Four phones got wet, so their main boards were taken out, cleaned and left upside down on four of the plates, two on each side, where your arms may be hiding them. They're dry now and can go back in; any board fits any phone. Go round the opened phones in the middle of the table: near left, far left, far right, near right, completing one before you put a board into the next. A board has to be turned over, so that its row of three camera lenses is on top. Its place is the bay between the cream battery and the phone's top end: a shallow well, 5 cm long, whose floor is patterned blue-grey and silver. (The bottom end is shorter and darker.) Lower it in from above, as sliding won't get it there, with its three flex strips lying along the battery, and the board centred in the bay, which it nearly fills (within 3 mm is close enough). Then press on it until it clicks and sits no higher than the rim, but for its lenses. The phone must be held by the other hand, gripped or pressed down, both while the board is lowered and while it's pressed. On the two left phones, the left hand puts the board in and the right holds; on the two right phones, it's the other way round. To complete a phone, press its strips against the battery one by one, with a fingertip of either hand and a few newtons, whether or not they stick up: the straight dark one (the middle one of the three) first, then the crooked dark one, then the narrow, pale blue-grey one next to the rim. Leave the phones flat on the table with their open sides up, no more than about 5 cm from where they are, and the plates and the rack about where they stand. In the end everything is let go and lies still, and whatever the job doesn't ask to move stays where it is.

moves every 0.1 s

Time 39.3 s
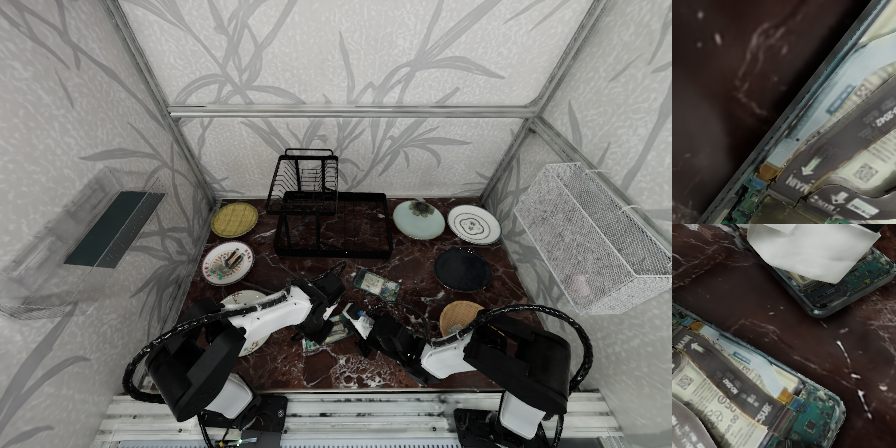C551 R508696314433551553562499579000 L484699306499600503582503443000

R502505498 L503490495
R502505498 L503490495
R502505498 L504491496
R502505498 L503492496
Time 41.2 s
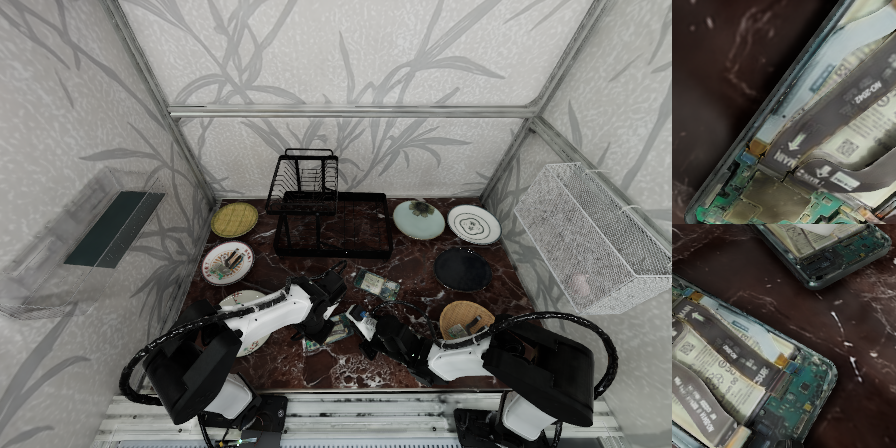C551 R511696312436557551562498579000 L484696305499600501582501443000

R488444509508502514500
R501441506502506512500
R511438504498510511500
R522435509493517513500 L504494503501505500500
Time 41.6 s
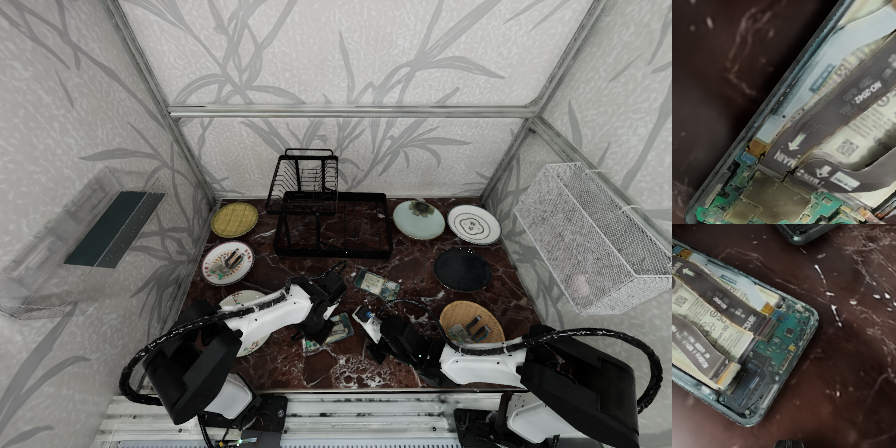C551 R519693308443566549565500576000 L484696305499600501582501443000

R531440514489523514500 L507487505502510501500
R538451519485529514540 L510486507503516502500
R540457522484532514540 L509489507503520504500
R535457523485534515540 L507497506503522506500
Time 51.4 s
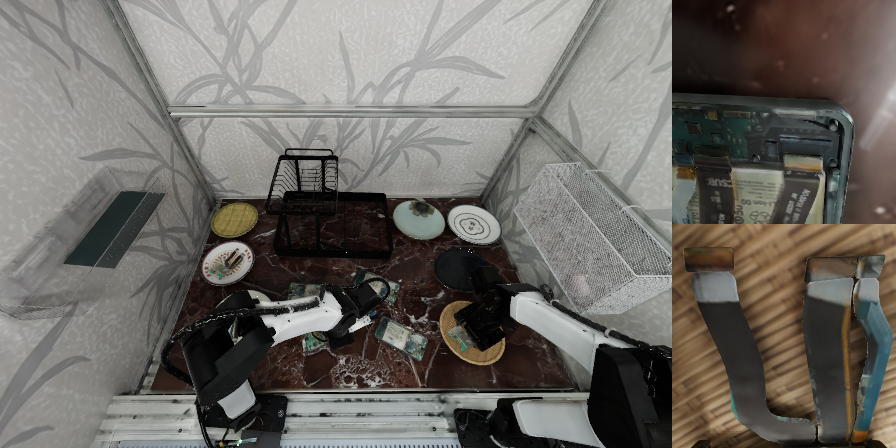C551 R595697303500600500543500410060 L499697306495599513533514407000

R501506496499499500494 L500482507
R501506496499499500494 L497488510
R501499497499499500494 L491497515
R500492498499499500504 L487502522
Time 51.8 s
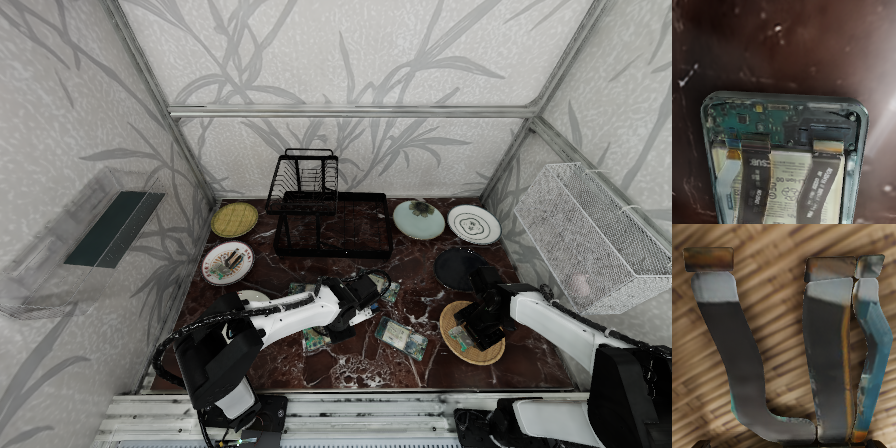C551 R595697303500600500543500410060 L499692310497599515534515407000

R500492499 L488509523
R500492499 L491516521498502502500
R500484499 L495518512498503502500
R500477499 L498515506498503502500
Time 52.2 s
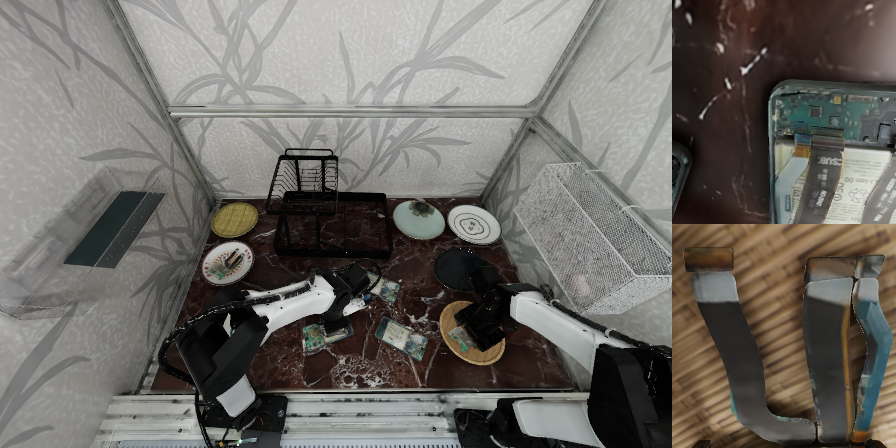C551 R595697303500600499543499410060 L496694315495599514535515407000

R500472500 L501509503499503501500
R500475503 L500508502
R500477502 L500509501
R500479500 L500509501
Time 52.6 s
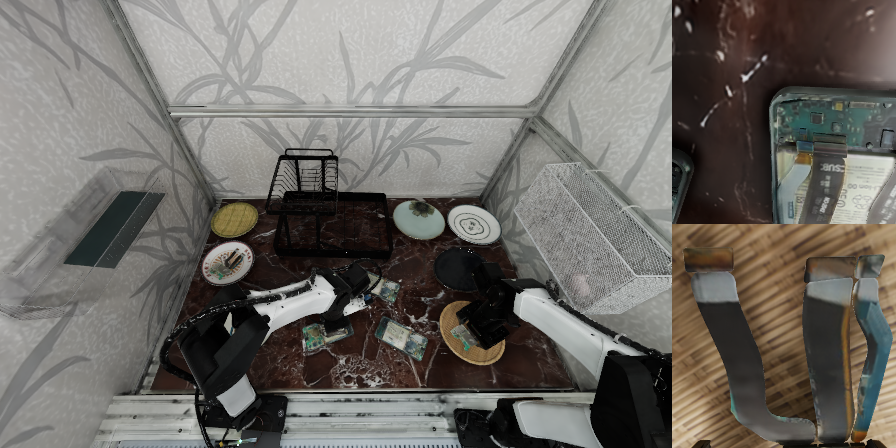C551 R595692302500600497543498410060 L496694316495599514533515407000

R500479501 L500507501
R500478503 L499505500
R500478503 L499502500
R500478503
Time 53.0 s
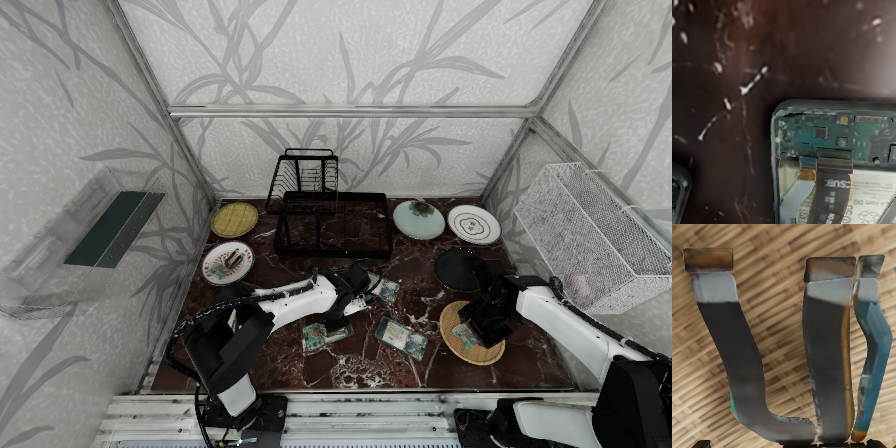C551 R595689302500600497543497410060 L496696317495599514532515406000

R500480502
R500483502
R500486502
R500487503
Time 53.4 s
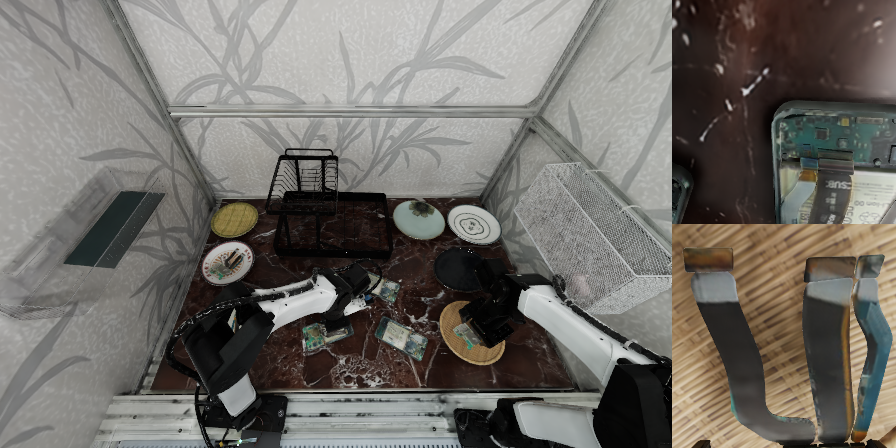C551 R595687302500600496543497410060 L497696317496599514532515406000

R500487504503500500500
R500489504503500500500
R500494501
R500498499
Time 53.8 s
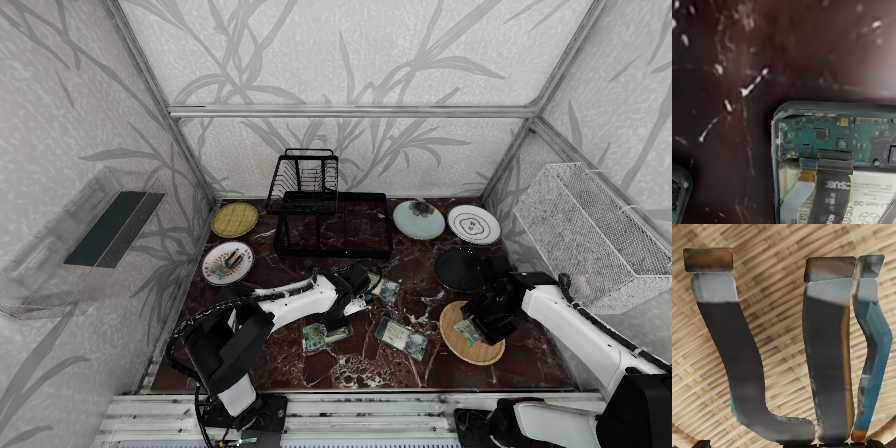C551 R595684303500600499544499410060 L497696317496599514532515406000

hold
hold
hold
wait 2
L499504499
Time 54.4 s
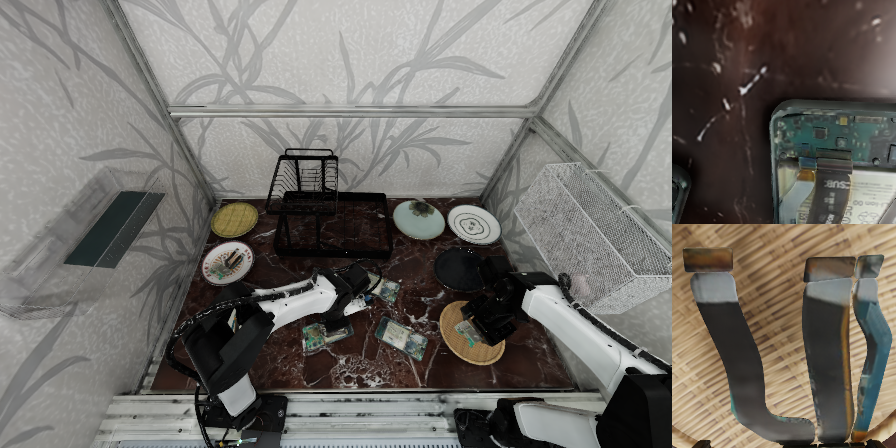C551 R595684303500600499544499410060 L496696316495599514532515406000

L498508500
L499511500
L500511501501499500500
L498512497499499501500
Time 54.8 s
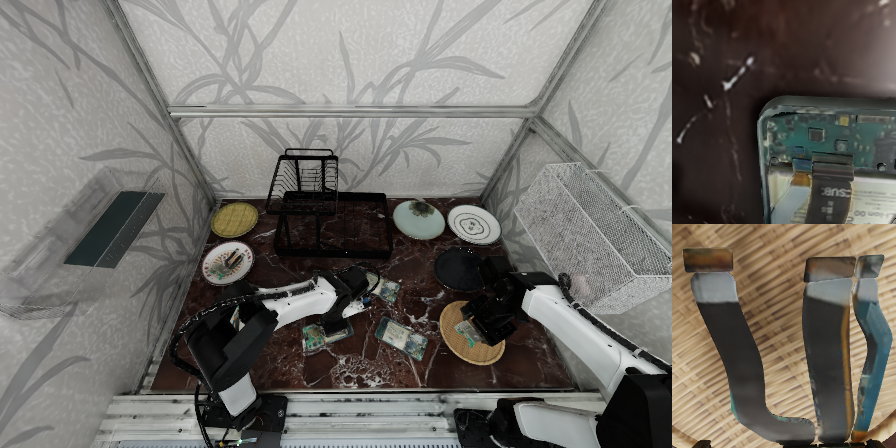C551 R595684303500600499544499410060 L495698316494599513532514406000

L494515492496499503500
L492517489494500504500
L490519487493500504500
L491518488494500504500
L492517489494499504500
L492516489495499503500
L493516490495499503500
L498498496498499501500
L502481502501499499500
L503469503
L503458503
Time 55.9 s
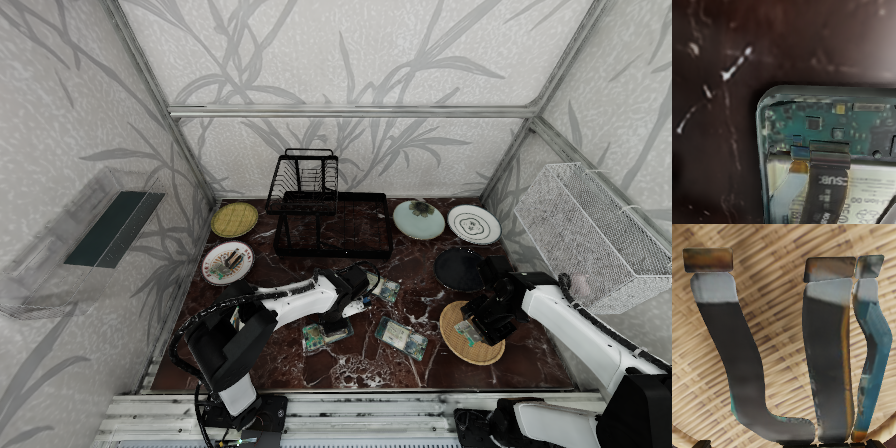C551 R595684303500600499544499410060 L495696315493599511532513406000

L504462504503499497500
L502472502503500497500
L500484500
L501489501
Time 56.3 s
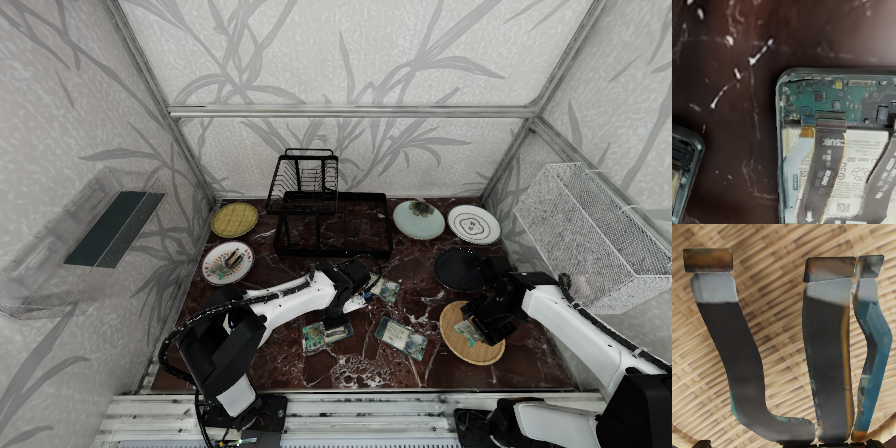C551 R595684303500600499544499410060 L495691316494599512532514406000

L502489502
L503489503502499498500
L503489503502499498500
L504490504502500498500
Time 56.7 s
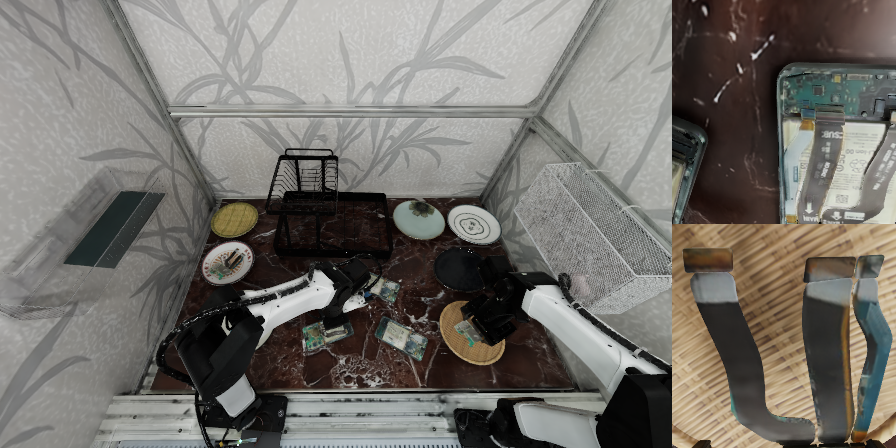C551 R595684303500600499544499410060 L495689316494599513532514406000

L503494503
L501498501
hold
hold
R498498501502499500500 L501498500501498498540
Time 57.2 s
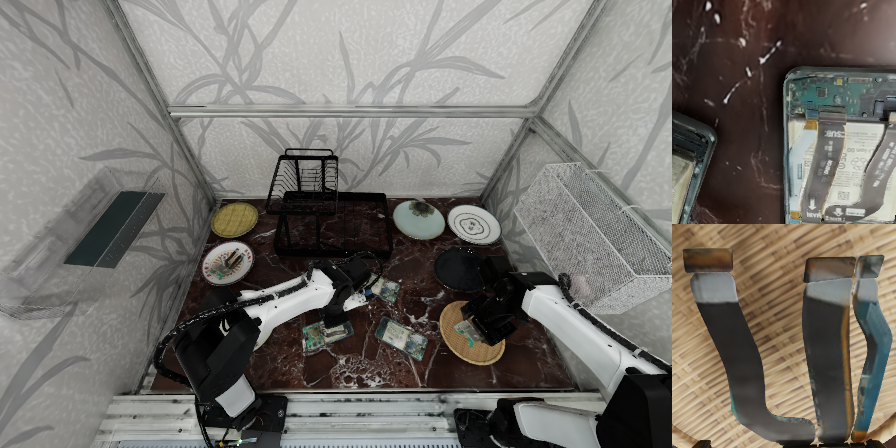C551 R595684303500600499544499410060 L496688316495599513532514406000

R496496503504497501500 L502496500501497495540
R490491507511494502500 L504490500502494488540
R484487509516490504500 L506487499502491483540
R474482512522485506500 L509483497502488476540
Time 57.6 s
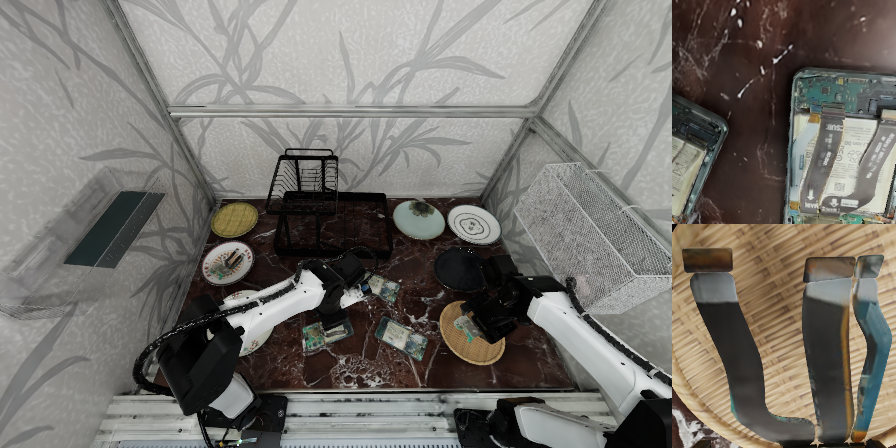C551 R593680306499599512548511413060 L496683316505599516540513409074

R468481512525482508500 L513480496502486470529
R462479514527479509500 L517477496502486466513
R460478516529478510500 L520474497502486463505
R457476518530477510500 L523471498501488461500
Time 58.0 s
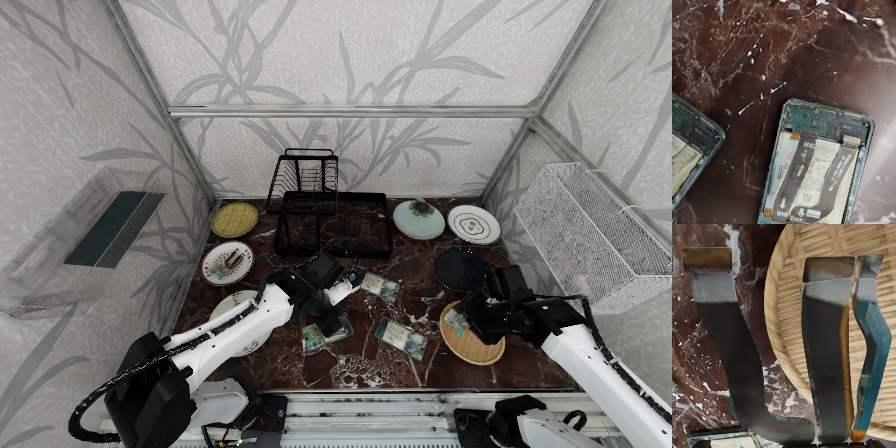C551 R585673308489593535560534428060 L497676315529593522554503416094

R456474518530477511500 L524469499501490460500
R454471517530476511500 L525465499500493459500
R453468517531475511500 L526462498501496458500
R451466514532474511500 L526457496501500457500
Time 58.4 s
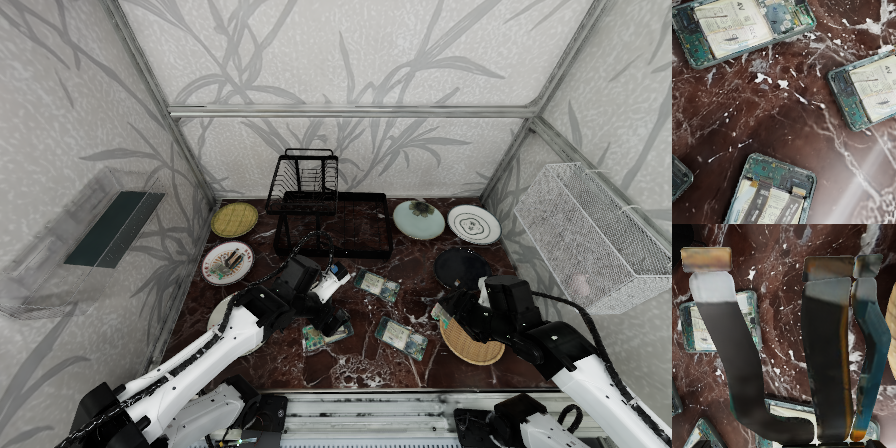C551 R572665311469576557569559459060 L501665314562573529561479423094

R450463512533474511500 L525454494502503457500
R449460508534474512500 L522448491502507457500
R449456506534474512500 L520443488504510457500
R449453502535474512500 L515437482506515458500
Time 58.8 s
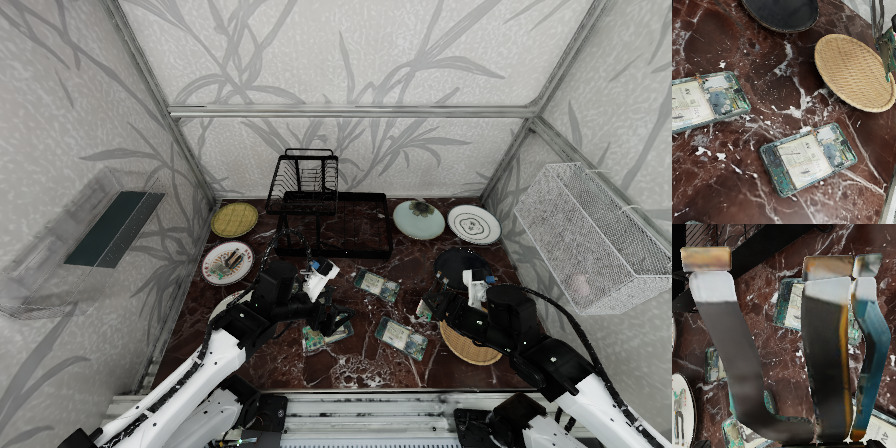C551 R558656312448555566569572494060 L504652311586543529547458422094

R449450499536474513500 L512433477508519460500
R450447494537474513500 L505428472511524464500
R452444491538474513500 L500426466515528467500
R453440487539475514500 L496432465517528474500
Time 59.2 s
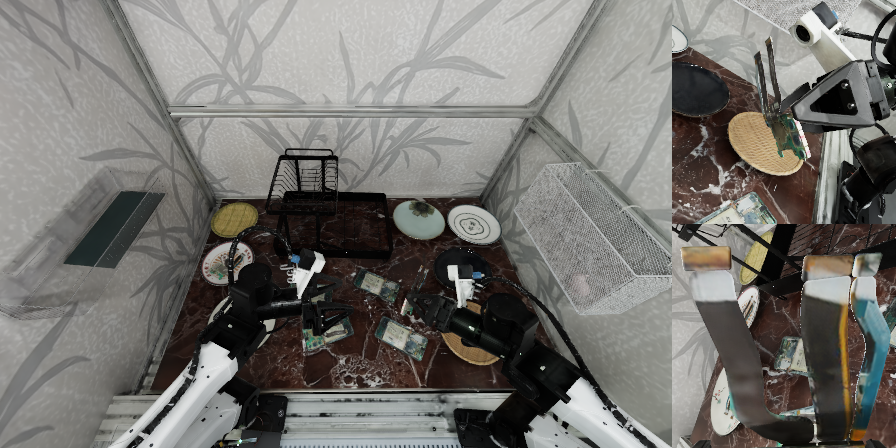C551 R545645311428529563558575531060 L505632306598508515518453413094

R454439484540475514500 L493440463518527480500
R456439480540476514500 L494456468516521487500
R458437477541477514500 L494469475513516491500
R461434474542478515500 L497482483510511495500
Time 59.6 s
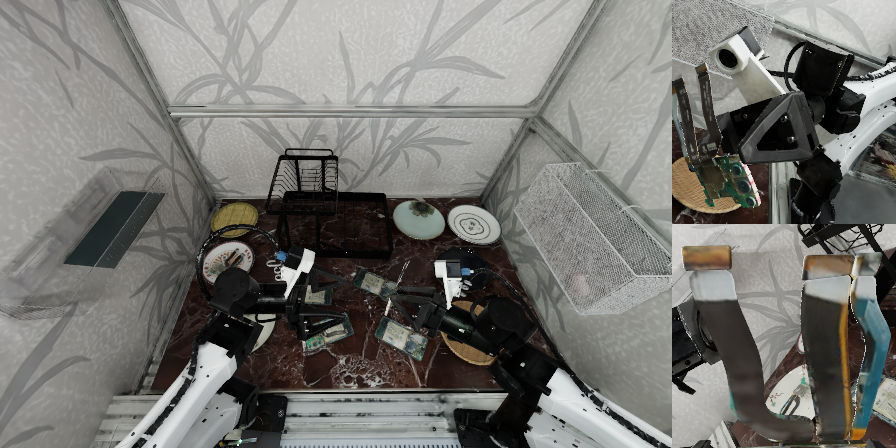C551 R531632308414503551540565564060 L503619298600494497494463407094

R463432472543479516500 L498490491507506497500
R468435472540482516500 L500496496504503498500
R473434473538484516500 L500499499503502499500
R483441476532488515500 L501500501503501499500
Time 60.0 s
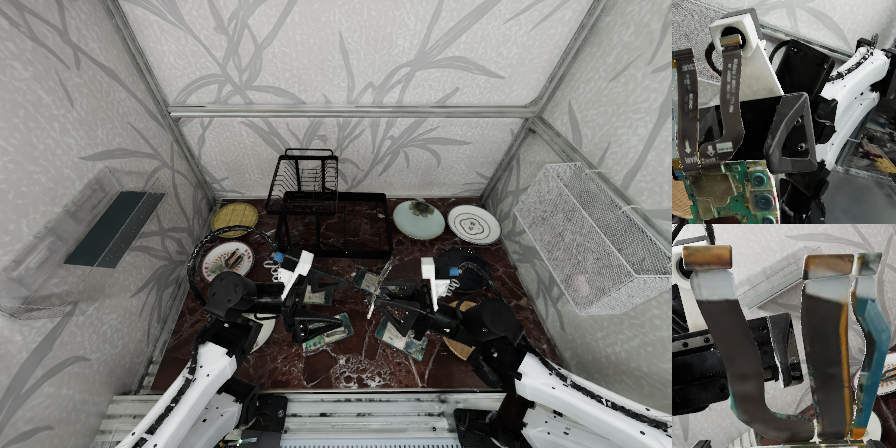C551 R520620303408482534522547586060 L503617296599492492490466406094

R490450480527491513500
R496466483519494510500
R498477486513495507500
R499483489510496505500
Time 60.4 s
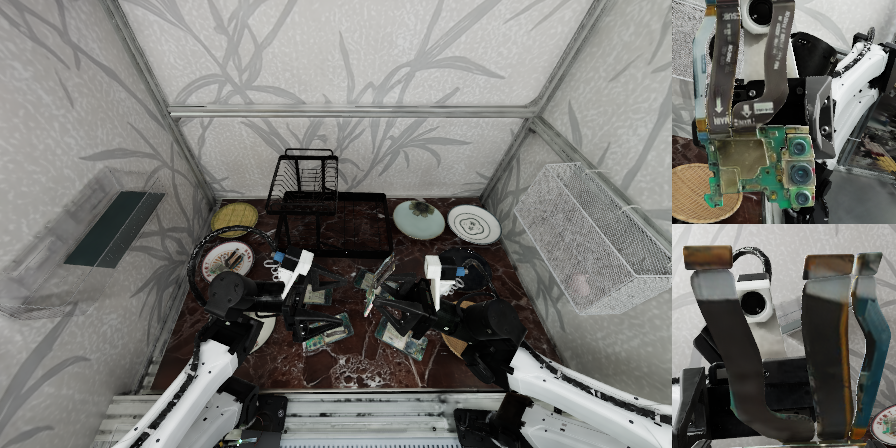C551 R519613301408471527516536592060 L503616296599492492489469406094

R499487491508497504500
R499489492507497503500 L500502500
R499490492506497503500 L500502500
R499492493505497502500 L500503500
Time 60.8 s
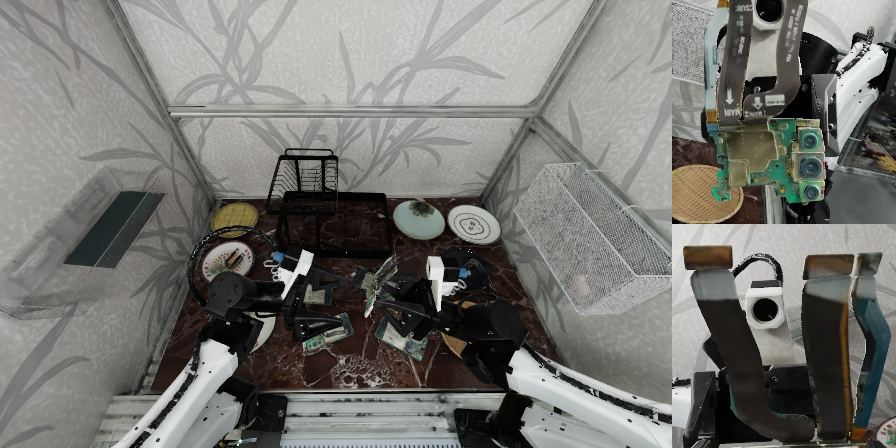C551 R518611299408469524514532594060 L503616296599492492489469406094

R499493495503498502500 L500502500
R499496497
hold
hold
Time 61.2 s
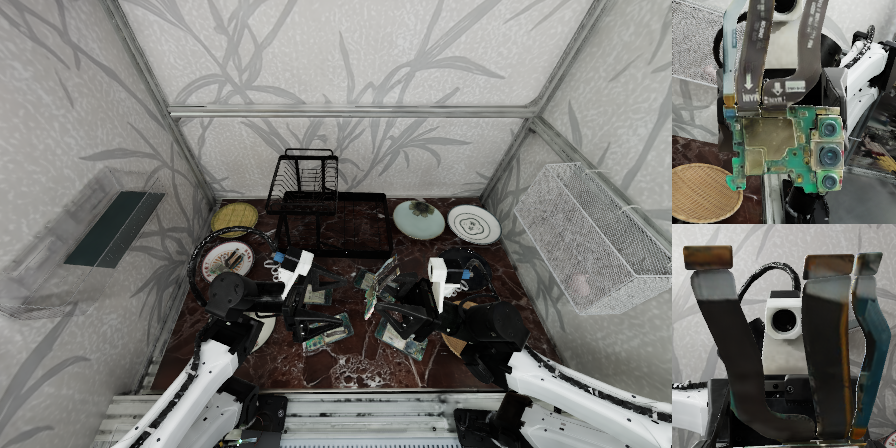C551 R518609298408466522511530595060 L503617296599492492489469406094

R500502502
R500502501
R500502501
hold
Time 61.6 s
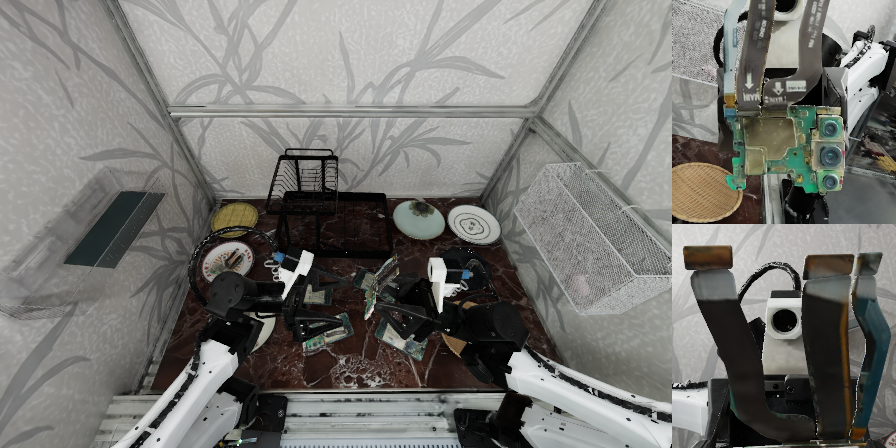C551 R518609298408466522511530595060 L503617296599492492489468406094

hold
hold
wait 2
L510498499501499497500
L517498499501498494500
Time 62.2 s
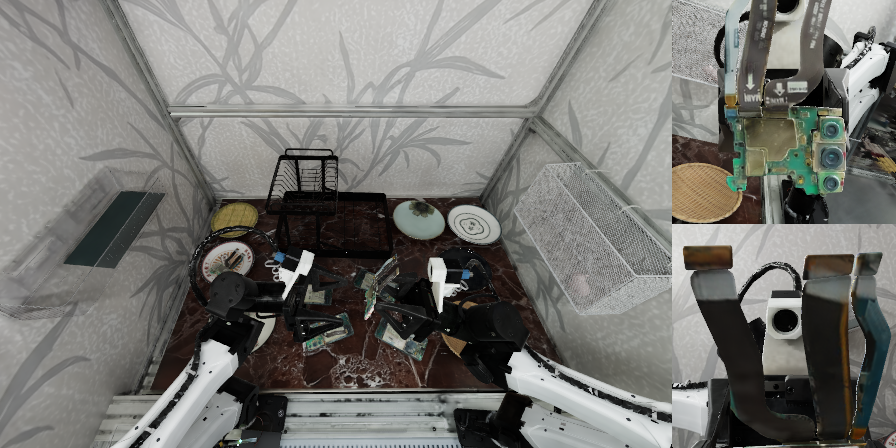C551 R518609298408466522511530595060 L504617295599491491489468406094

L520497500501497493500
L518498505501495494500
L515495507502494494500
L513494507503494495500
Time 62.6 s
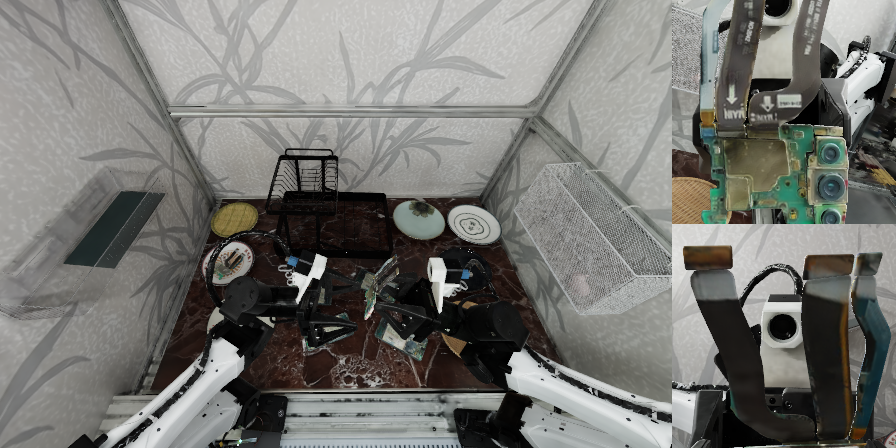C551 R518609298408466522511530595060 L510617294599487491487466407094

L511495506503495496500
L510495506503495497500
L510495505504496497500
L510494505504496497500
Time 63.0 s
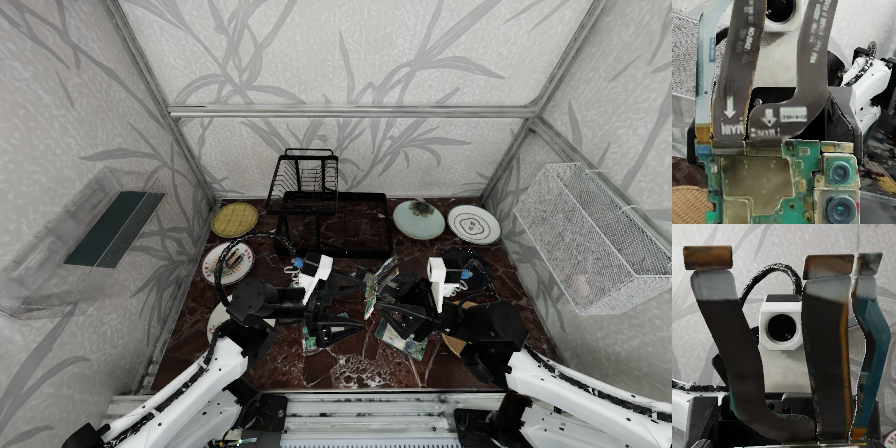C551 R518609298408467522512530595060 L513617294599486493488467406094

L510494505503497498500
L506493505503497498500
L504492505503497498500
L502491504504498498500
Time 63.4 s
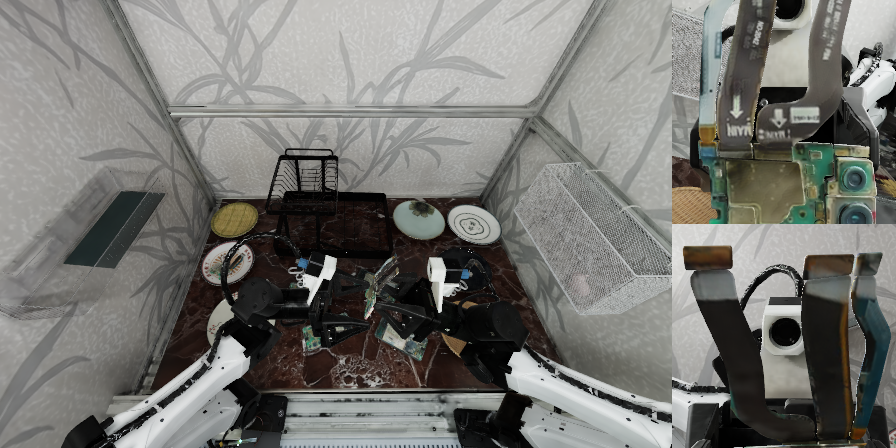C551 R518609298408467522512530595060 L514618295599485494490467406094

L502491503504498498500
L502491503504499498460
L502492503503499498460
L502493502503499498477
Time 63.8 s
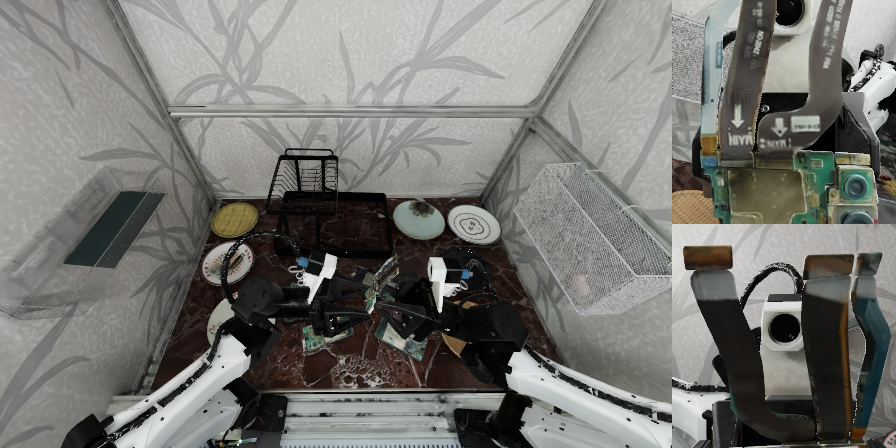C551 R518609298408466522512530595060 L514617295599485494490468406060

L501495501502499499494
L501495501502499499494
L501496501502499499494
L500496501502499499504
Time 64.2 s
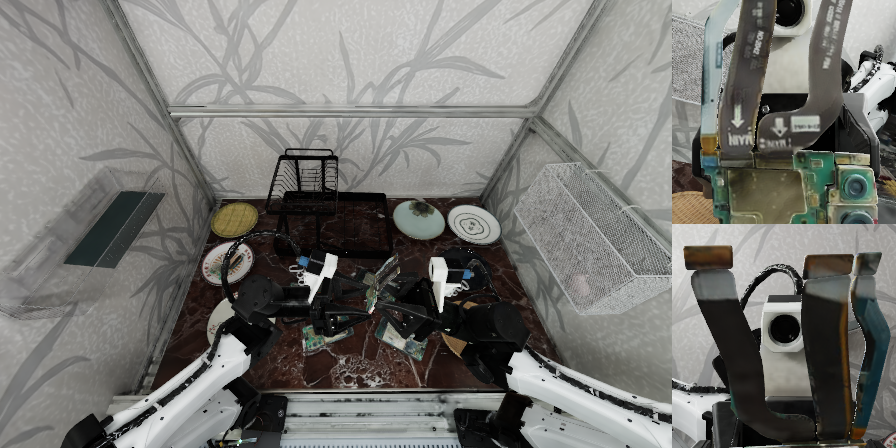C551 R519609298409466523512530595060 L515616295599485494490468406060

R499503500 L500497501
R499503500 L500497501
R499503500 L500498501
R499503500 L500498501
R499503500 L500498501
R499503501 L500498501
R499503501
R499503501
R499503501
R499503501
R499503501
R498503501
R498503501499500498519
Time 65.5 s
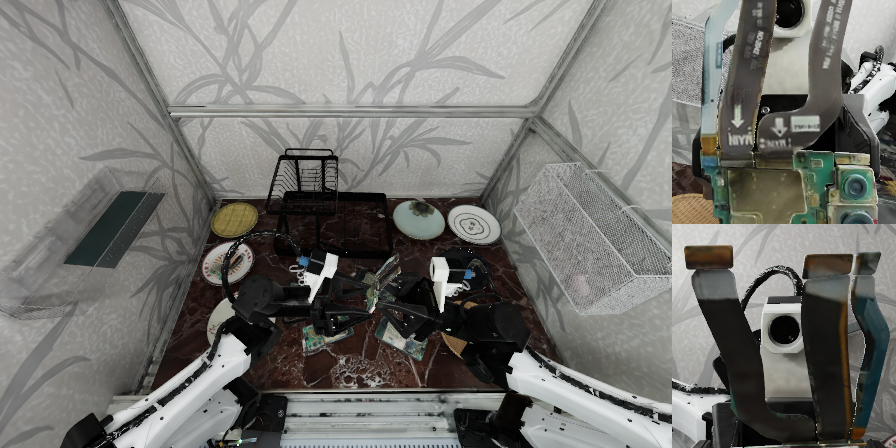C551 R519608298409465522512529595060 L515616295599485494490469406060

R498503501499500498519
R499503501499500499513
R502494499502501502500 L499503496
R503490498504501504500 L499508495496503502500
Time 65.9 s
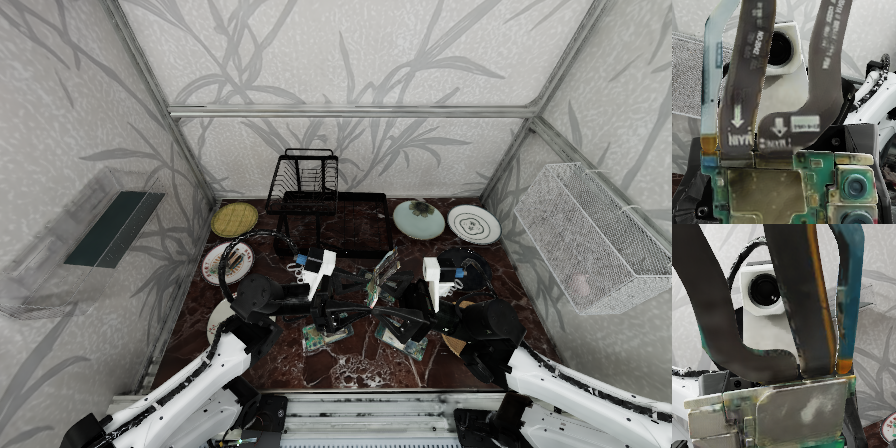C551 R517612299407471523512534593078 L515613297598482497492473404060

R503489498505501504500 L499509495496503502500
R507491497505501504500 L496508496496503502500
R511494496504501503500 L492506497496503502500
R512505500501502500500 L485508503498500503500
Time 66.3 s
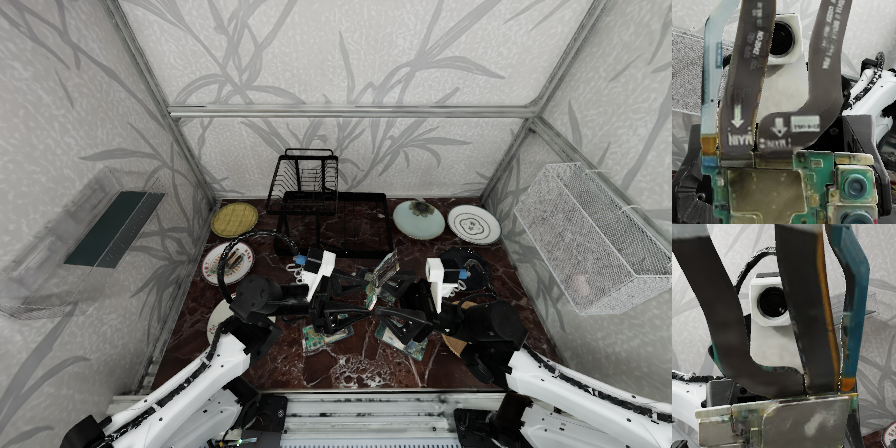C551 R518611298408469522512532594078 L514614296598483496491472404060

R511514502500502497500 L478510510501496504500
R505525512497505493500 L475520519504491508500
R498536519495507489500 L474530525505487512500
R492545524494508486460 L476541531506484516500
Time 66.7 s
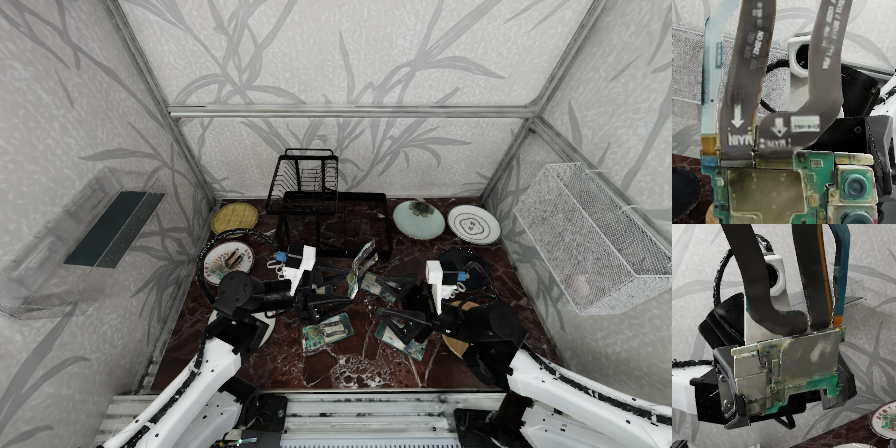C551 R519617300407474525516534593069 L505616303599488508506479402060

R489553530493510483460 L477547534506482519500
R488555532494511482460 L476550535506482523500
R488552532495511482461 L474549536507482525500
R488548532497511482471 L472545535507483528500
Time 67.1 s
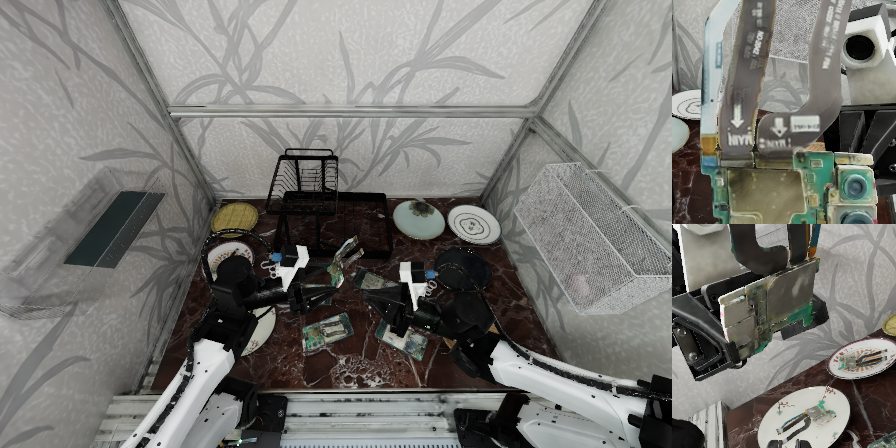C551 R515635309406495534530538588003 L497627315596506528529490405060

R488543532499511482494 L471547534506485530500
R486539531501510482500 L469552532502488533500
R485539530502509482500 L466554529500490535500
R483541528502508481500 L464555524498495537500
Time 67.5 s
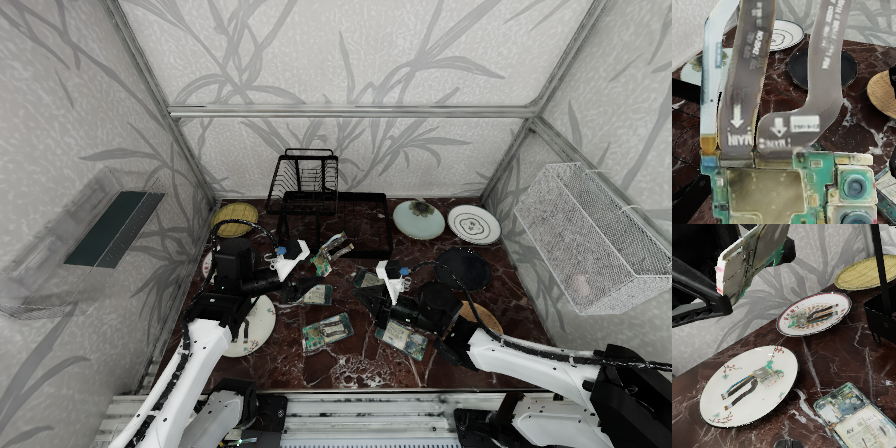C551 R510650317410514542544534583000 L488639327584532543544506410060

R483542528503508481500 L463554520497498537500
R483541528504507481500 L462555516494504537500
R482541528504507481500 L461556512491508536500
R482541528505506480500 L461556509488513534500
